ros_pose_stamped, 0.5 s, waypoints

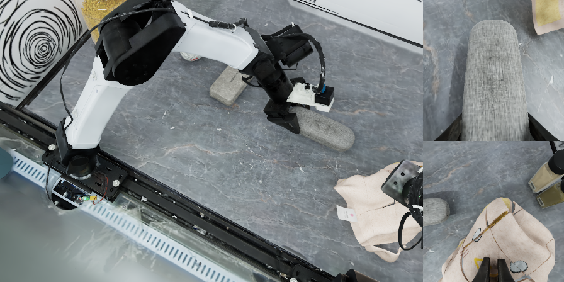R 238 -316 150, 56 -10 -82, -18 -98 0, 9. L 338 -92 43, -3 -69 -72, -100 4 0, 62. Camera -91 -71 713, 38 19 -91, 47 -88 1
right_pose: {position: {x: 0.2379, y: -0.3160, z: 0.1502}, orientation: {x: 0.951, y: -0.085, z: 0.296, w: 0.028}}
right_gripper: {position: 0.0089}
left_pose: {position: {x: 0.3382, y: -0.0915, z: 0.0427}, orientation: {x: 0.643, y: -0.669, z: 0.257, w: 0.270}}
left_gripper: {position: 0.0620}

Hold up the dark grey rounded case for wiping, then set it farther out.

right_pose: {position: {x: 0.2261, y: -0.3201, z: 0.1129}, orientation: {x: 0.954, y: -0.066, z: 0.292, w: 0.022}}
right_gripper: {position: 0.0000}
left_pose: {position: {x: 0.3415, y: -0.0904, z: 0.0206}, orientation: {x: 0.645, y: -0.670, z: 0.250, w: 0.269}}
left_gripper: {position: 0.0210}
